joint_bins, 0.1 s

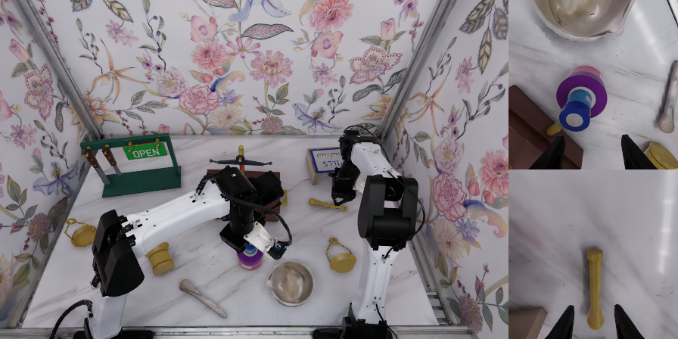R joints -4 121 99 -67 -2 98, 410 -328 60, 1 4 -100, -98 21 -1, 38. L joints -57 116 111 -82 1 70, 214 -32 145, 2 -5 -100, -80 60 -4, 53. Camera -144 -53 865, 64 0 -77, -1 -100 0

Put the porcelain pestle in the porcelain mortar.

128 128 128 128 128 128 99 124 120 118 128 127 124 130
